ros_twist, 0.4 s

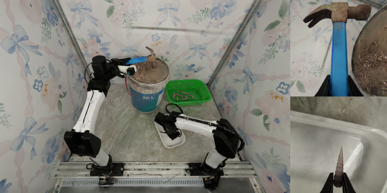R 201 -110 77, 11 -20 -97, -87 -50 0, 14. L 461 163 479, 74 -67 -2, -20 -19 -96, 25. Camera -119 78 884, 63 -1 -78, 0 -100 1

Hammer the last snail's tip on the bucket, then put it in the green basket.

right_twist: {linear: {x: 0.009, y: 0.037, z: 0.077}, angular: {x: 0.08, y: -0.01, z: 0.75}}
right_gripper: {position: 0.000}
left_twist: {linear: {x: 0.000, y: 0.000, z: 0.000}, angular: {x: 0.00, y: 0.00, z: 0.00}}
left_gripper: {position: 0.000}
